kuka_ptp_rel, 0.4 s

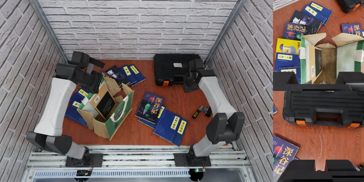R joints 3 95 87 -56 0 0, 359 -288 168, 43 1 -90, 4 -100 0, 0. L joints -11 88 105 -80 10 15, 290 229 283, 41 -25 -88, -48 -88 2, 27. Camera -118 25 928, 54 -1 -84, -1 -100 1

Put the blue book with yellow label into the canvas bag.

L: PTP_REL {A1 -25.55, A2 -9.12, A3 -13.97, A4 17.47, A5 -18.48, A6 1.14}
L: GRIP(31.6)
